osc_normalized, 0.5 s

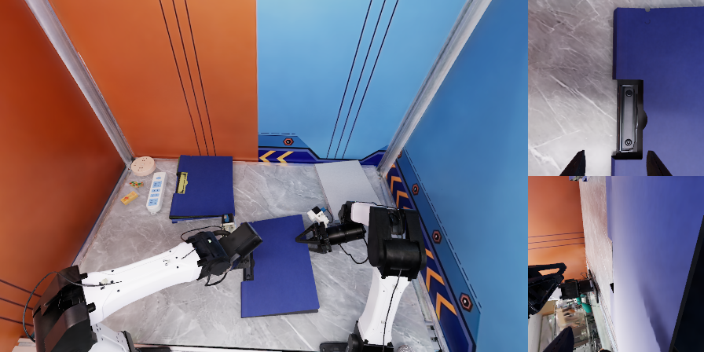R 307 -182 73, -6 94 -34, 1 -34 -94, 55. L 250 30 119, 45 -8 -89, 5 -99 12, 44. Camera -56 -40 835, 65 -2 -76, -2 -100 1

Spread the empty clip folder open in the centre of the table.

[-0.003, 0.221, 0.480, -0.003, -0.005, -0.145, -0.19, -0.027, 0.176, 0.379, -0.454, -0.272, 0.066, -0.74]
